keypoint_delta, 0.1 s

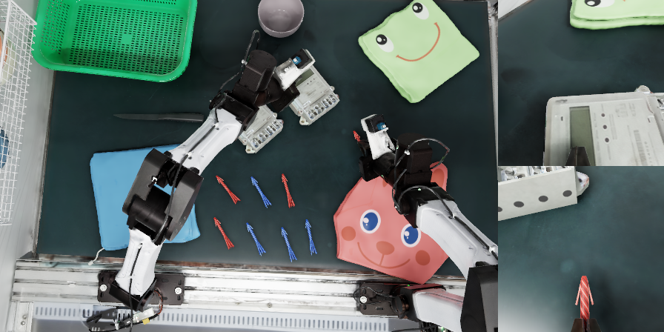R 276 905 173, -28 75 59, 91 3 40, 5. L 113 877 330, 69 57 45, 54 1 -84, 0. Camera 940, 0 99 13, 100 0 0

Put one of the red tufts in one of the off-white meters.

R496503537472489488458488492 L499507498498506496498506496
